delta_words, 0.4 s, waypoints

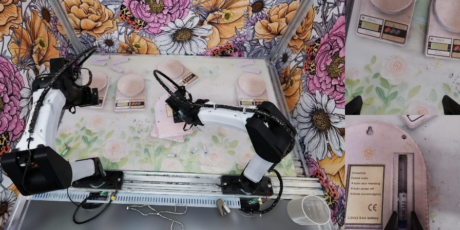R 44 758 461, -8 82 57, 99 -2 16, 17. L -356 648 447, -7 91 40, 99 0 17, 93. Camera 842, 0 86 51, 100 0 0

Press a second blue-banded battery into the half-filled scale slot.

R left 1 up 46 near 1 ccw 4 close 1 L right 0 tipaway 0 open 1
